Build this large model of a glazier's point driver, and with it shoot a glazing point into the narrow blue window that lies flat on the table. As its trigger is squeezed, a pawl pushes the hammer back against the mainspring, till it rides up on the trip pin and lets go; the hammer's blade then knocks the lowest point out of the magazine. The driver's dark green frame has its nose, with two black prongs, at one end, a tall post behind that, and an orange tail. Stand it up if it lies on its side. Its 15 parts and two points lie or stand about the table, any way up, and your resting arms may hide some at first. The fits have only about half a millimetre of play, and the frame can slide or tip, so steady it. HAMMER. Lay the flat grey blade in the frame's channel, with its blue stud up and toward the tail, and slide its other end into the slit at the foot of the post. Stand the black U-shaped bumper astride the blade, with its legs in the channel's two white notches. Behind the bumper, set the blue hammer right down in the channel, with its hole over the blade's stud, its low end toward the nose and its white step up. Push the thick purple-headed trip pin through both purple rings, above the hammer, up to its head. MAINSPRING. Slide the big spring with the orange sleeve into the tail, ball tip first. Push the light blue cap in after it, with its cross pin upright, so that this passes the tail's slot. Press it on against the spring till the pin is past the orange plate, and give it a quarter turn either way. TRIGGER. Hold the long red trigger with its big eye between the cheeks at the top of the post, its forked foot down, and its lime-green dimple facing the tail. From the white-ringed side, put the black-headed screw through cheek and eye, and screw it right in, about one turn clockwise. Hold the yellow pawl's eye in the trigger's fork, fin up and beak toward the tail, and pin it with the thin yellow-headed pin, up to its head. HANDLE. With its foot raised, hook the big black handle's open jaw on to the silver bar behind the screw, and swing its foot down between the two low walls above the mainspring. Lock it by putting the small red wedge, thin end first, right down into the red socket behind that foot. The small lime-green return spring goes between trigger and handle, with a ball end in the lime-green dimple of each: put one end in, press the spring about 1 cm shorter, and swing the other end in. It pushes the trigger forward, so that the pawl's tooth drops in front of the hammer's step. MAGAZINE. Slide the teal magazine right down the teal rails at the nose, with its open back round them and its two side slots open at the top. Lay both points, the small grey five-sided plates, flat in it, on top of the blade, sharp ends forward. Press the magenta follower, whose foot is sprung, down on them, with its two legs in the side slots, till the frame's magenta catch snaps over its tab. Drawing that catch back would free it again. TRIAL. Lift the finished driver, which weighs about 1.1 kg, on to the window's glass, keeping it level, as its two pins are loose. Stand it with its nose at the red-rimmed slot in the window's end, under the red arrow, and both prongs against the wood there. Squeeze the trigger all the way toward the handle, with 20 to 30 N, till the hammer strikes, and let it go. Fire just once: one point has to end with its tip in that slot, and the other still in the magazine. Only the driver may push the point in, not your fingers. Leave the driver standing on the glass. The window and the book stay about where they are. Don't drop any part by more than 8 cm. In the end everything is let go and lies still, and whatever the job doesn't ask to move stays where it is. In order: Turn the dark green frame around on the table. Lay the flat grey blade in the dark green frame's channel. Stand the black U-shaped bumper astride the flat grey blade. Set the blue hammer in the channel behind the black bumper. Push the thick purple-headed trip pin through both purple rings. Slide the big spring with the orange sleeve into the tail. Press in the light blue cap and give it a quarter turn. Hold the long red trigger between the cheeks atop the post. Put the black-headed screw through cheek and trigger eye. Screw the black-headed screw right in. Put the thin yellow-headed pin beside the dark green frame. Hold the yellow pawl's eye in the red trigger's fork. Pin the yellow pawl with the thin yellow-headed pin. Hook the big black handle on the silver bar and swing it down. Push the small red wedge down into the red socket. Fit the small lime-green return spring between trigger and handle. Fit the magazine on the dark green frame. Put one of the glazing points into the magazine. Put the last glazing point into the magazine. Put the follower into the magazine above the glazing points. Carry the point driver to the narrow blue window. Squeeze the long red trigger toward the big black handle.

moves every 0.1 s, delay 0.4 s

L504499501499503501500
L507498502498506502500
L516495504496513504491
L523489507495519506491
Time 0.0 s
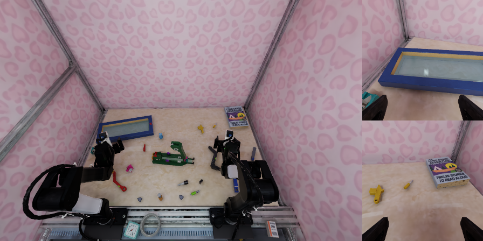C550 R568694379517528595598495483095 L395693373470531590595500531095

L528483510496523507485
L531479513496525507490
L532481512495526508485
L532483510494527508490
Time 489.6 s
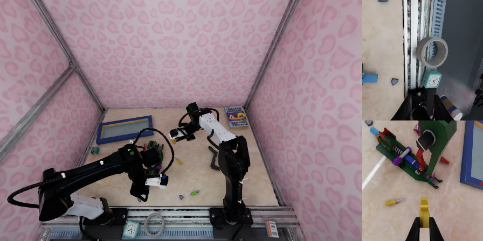C550 R494681366434575493459472587013 L463683293508592462504461408030

L524515534513518503500
L524515536514520504500
L522512532512517502500
L523514533512518504500
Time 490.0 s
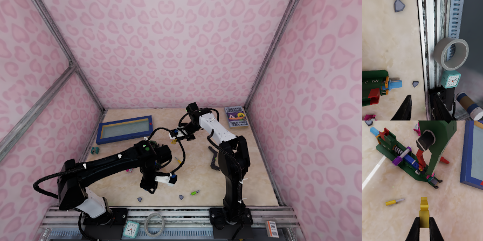C550 R494681366434575493459472587013 L469687302499596471491471405030

L523515535513520505500
L522512531511517504500
L520515532511518505500
L521515535513519506500
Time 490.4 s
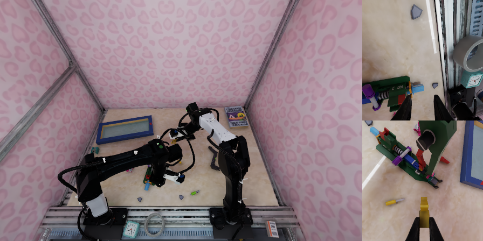C550 R494681366434575493459472587013 L475692310490598481478479405030

L521512531511517504500
L522515532512518506500
L522515535513520507500
L521512531511517505500
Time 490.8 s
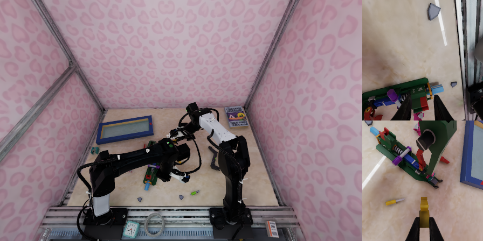C550 R494681366434575493459472587013 L481696319484598492464486408030

L520515532512518506500
L521515534512518507500
L522513532512517505500
L520513530511516505500
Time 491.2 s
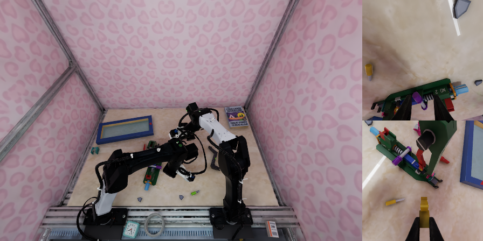C550 R494681366434575493459472587013 L488700328478598504450492414030

L516511526510515505500
L518509526510513504500
L517509524509512504500
L515508520508510504500
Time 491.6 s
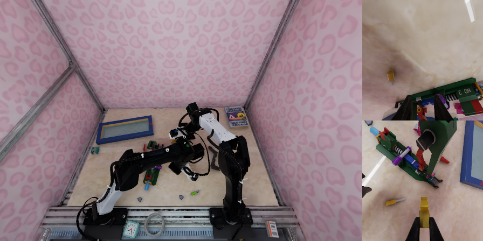C550 R494681366434575493459472587013 L492705335474595515439496421030

L512506515507508503500
L510505513506507502500
L510505513506507502500
L512506514506506502500
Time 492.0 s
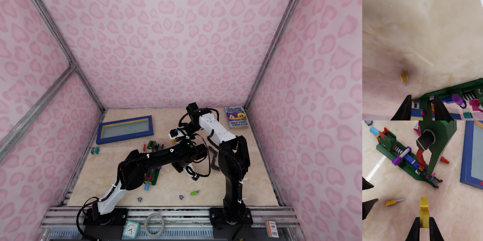C550 R494681366434575493459472587013 L496707341473593523431498428030

L512507515506506502500
L512507514506506502500
L509506511505505501500
L509504509505504501500
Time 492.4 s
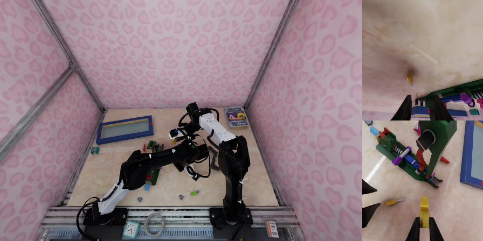C550 R494681366434575493459472587013 L497707343472592527428499431030

L508503508504503500500
L507503507504503500500
L507504506503503500500
L507504506503502500500
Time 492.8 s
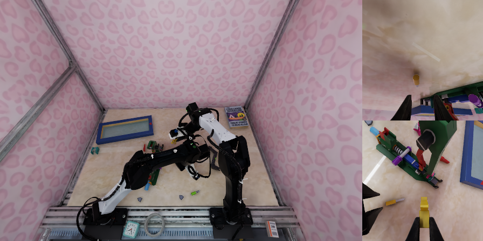C550 R494681366434575493459472587013 L498708345472591529426499433030

L505504505503502501500
L504502504
L502500502
L501498501
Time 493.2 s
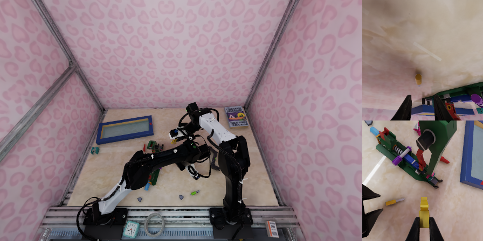C550 R494681366434575493459472587013 L499709346473591531425500434030

hold
hold
hold
L497500502
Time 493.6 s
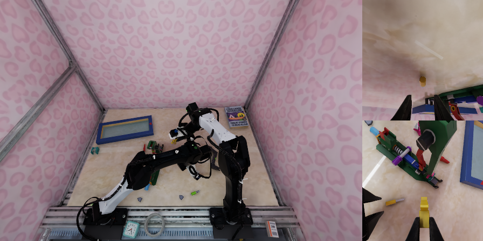C550 R494681366434575493459472587013 L500709347472590533424500435030

L495502505500501499500
L493505508500503500500
L490508509499504500500
L491506511500503499500
L492503513501501497500
L494499512502500496500
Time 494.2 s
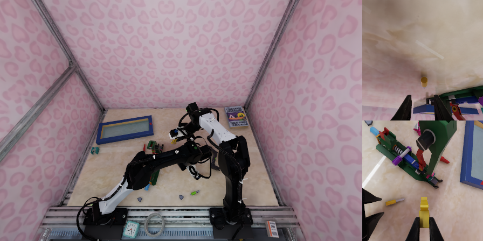C550 R494681366434575493459472587013 L500712347472590533423500437030

L496496511502500496500
L497494509502500496500
L497493509502500496500
L495495508501499497500
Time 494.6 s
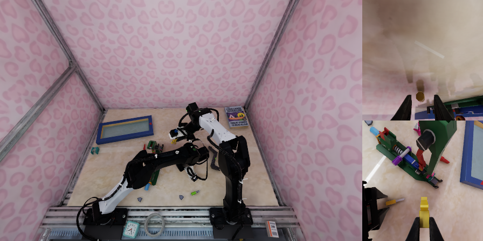C550 R494681366434575493459472587013 L497717348471590533421497439030

L494497508
L494499507
L493499505
L493498504
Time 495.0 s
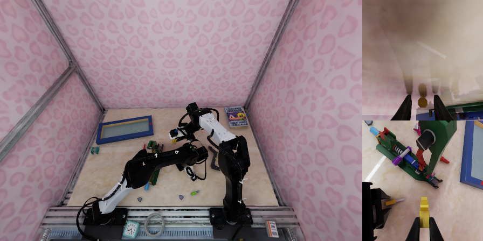C550 R494681366434575493459472587013 L497718350473590534420499440030

L493498503
L493498503
L493498503
L493498503
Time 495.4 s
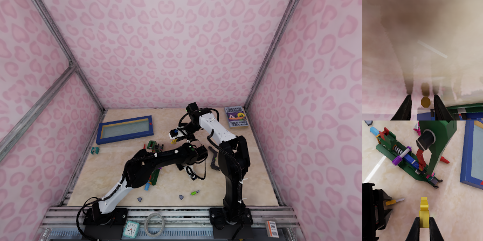C550 R494681366434575493459472587013 L498718351474590535420500441030

L494498502
L497498501
L500498499
L501498497
L501498497
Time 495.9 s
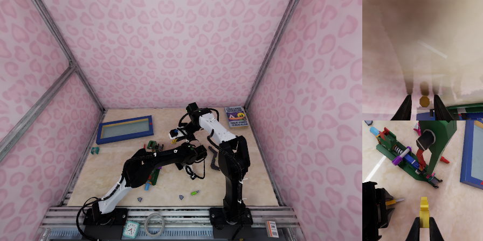C550 R494681366434575493459472587013 L496718352474590535420500439030

L501499498
L502499498
L501499499
L501498499
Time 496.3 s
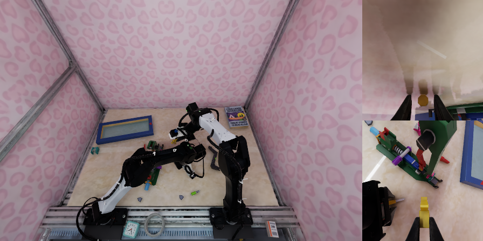C550 R494681366434575493459472587013 L495718352474590534421500439030

L501499499
hold
hold
L501497500
L501496500
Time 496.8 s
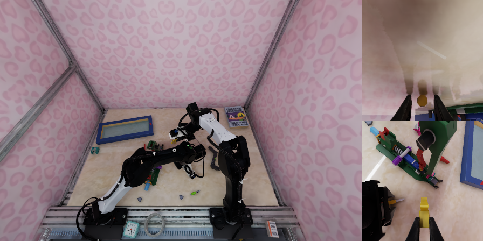C550 R494681366434575493459472587013 L496718352474591534421500439031

L501496500
L500496500
L500496500
L500496501
L500496501
L501496501
L502496502
L502497502
L502498502
hold
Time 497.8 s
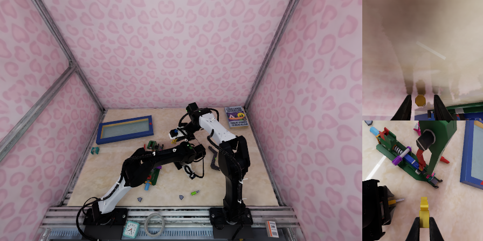C550 R494681366435575493459472587013 L495718351474591533421499439031

hold
hold
hold
hold
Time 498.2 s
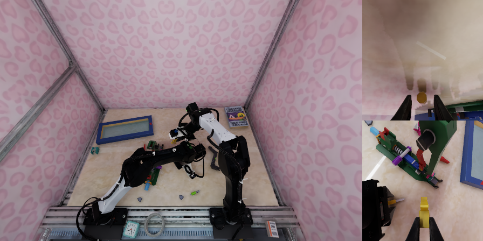C550 R494681366435575493459472587013 L496718352474591533421500439031

L500500501501500500470
L500500501501500500470
L499500501501500500489
L499500501501500500492
L499500501500500500492
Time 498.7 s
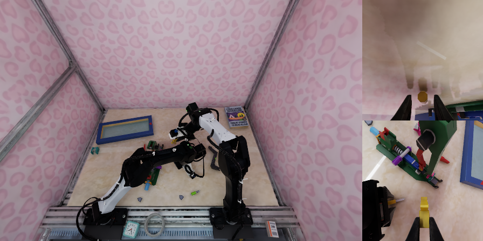C550 R494681366435575493459472587013 L496717352474591534421500439012

L500501500500500500492
hold
hold
hold
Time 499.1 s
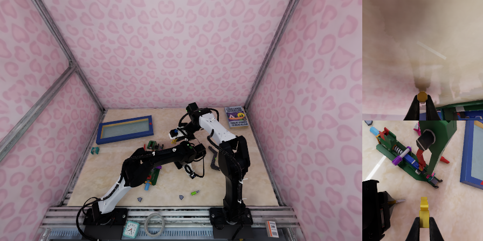C550 R494681366435575493459472587013 L496717352475591534421501439010

hold
L499494500
L499487500
L494475497501498499492
L489464495502496497492
L479461490504491493492
L468468486505487491492
L463478484505485490492
L467485487506484488492
L474489492506484487492
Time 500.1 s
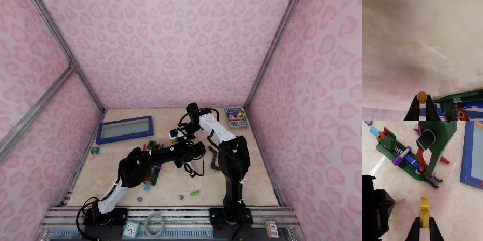C550 R494681366435575493459472587013 L494708351478591536422506438010

L479491494506485488492
L485493497505487489492
L487496497504489491492
L489498498503490492492
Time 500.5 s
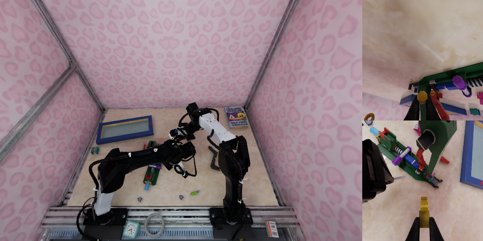C550 R494681366435575493459472587013 L481700344481591537431515429010

L489499499503491493492
L491499500502492494492
L491499502502492495492
L491500503501491495492
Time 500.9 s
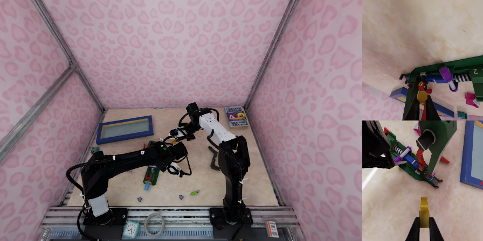C550 R494681366435575493459472587013 L475696341485590540440524424010

L490501504500491496492
L490501504499491496492
L491501503499491496492
L490501501498492496492
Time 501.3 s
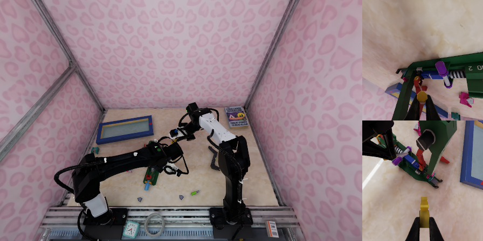C550 R494681366435575493459472587013 L472694341487590542446529421010

L490502500498492496492
L489502499497492496492
L489503499497492496492
L489503499497492496492
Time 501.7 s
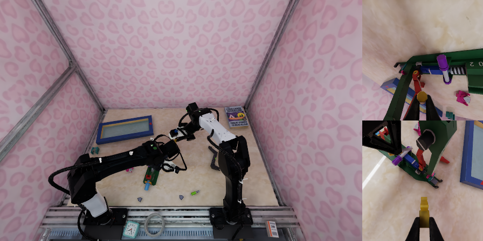C550 R494681366435575493459472587013 L469692342487590542453532418010

L489503499496492496492
L490503499496492496492
L490503498496492496492
L489504497496492497492
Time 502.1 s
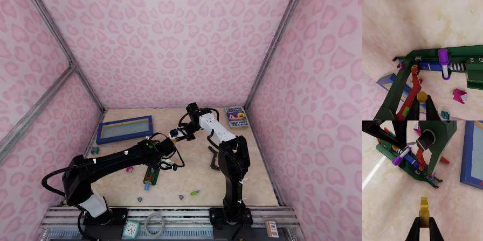C550 R494681366435575493459472587013 L465691343488590542460534415010

L489504497496492497492
L489503498496492496492
L489503498496492496492
L489503498496492496492
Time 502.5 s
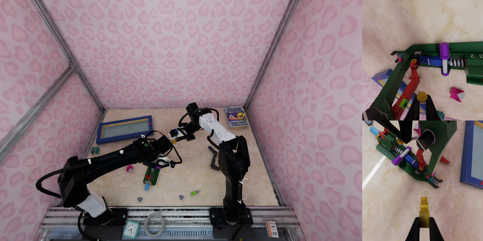C550 R494681366435575493459472587013 L462689343488591540466535412010

L490503498496492496492
L490504498496492497492
L490504498496492497492
L490504498496492496492
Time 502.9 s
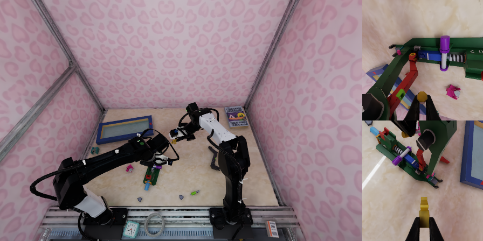C550 R494681366435575493459472587013 L459688343489591539473535411010

L489504498496492496492
L489503498497492496492
L490503498497493496492
L491503498496493496492
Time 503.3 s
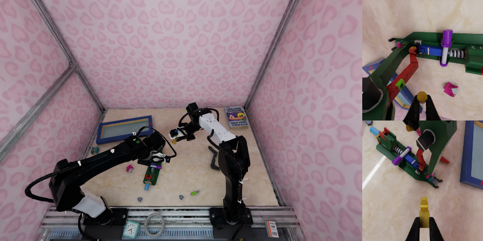C550 R494681366435575493459472587013 L455687344489592538481536409010

L491503499496493496492
L491503499496492496492
L491503499496492496492
L489502499496491495492
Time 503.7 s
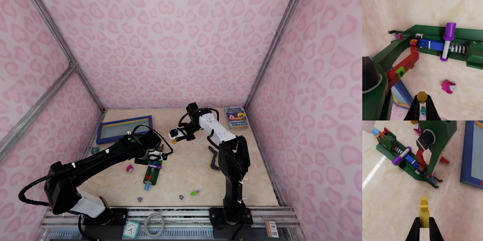C550 R494681366435575493459472587013 L451685344490592538488536408010

L488502499496491495492
L487501499496491494492
L488502498496491494492
L488502498496490494492
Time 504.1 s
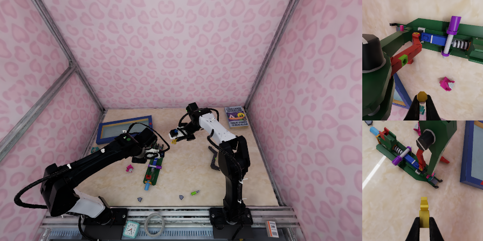C550 R494681366435575493459472587013 L448684345490593536495536407010

L489502499496490494492
L489502499496491494492
L488502499495491494492
L489501499496491494492
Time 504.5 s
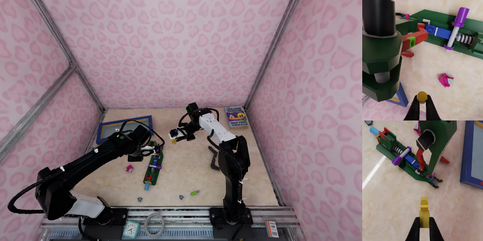C550 R494681366435575493459472587013 L443682345491593536504536407010

L490502499496491494492
L493502499496492495492
L495502500496493495492
L496502500496494495492
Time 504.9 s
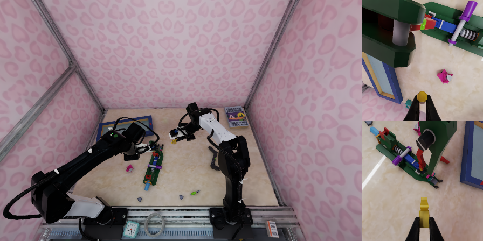C550 R494681366435575493459472587013 L438680345492594534516535408010

L496501501497494495492
L496499502498493494492
L496499503498493494492
L499500502498495495492
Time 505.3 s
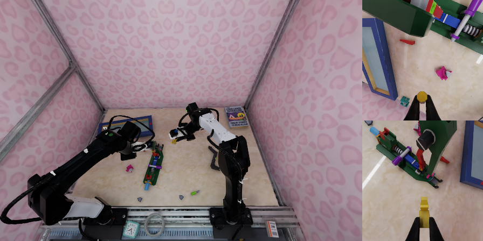C550 R494681366435575493459472587013 L435679345492594532523533408010

L503501502498497496492
L505501502498498497492
L505501503499499497492
L505501503499499497492
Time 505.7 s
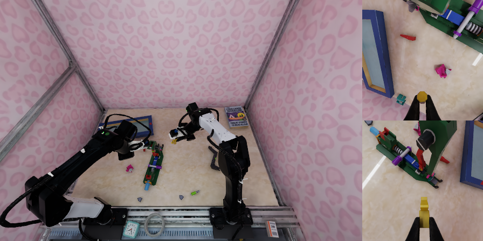C550 R494681366435575493459472587013 L432679345493595531529532410010

L505501503499499497492
L505500504499499497492
L504500504
L502501504
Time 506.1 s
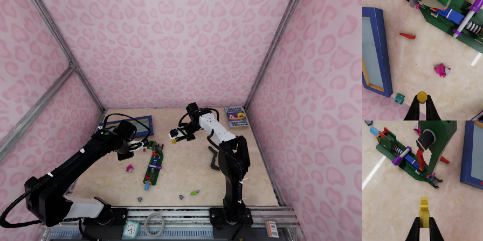C550 R494681366435575493459472587013 L432679345493595530529531409010

L501503502
L500502501
hold
hold
